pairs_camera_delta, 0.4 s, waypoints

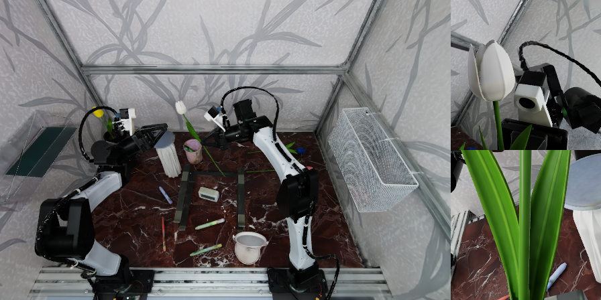R -78 -28 778, -94 27 20, 6 -44 89, 1. L -209 -73 712, 87 -49 6, 23 29 -93, 45. Camera 885, 0 -64 -77

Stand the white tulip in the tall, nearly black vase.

R: position x=-2 y=-5 z=-22 rotation rx=+1.4 ry=-3.5 rz=+0.0 grip=-1 | L: position x=+3 y=-4 z=-1 rotation rx=-0.2 ry=+0.3 rz=+0.6 grip=+1
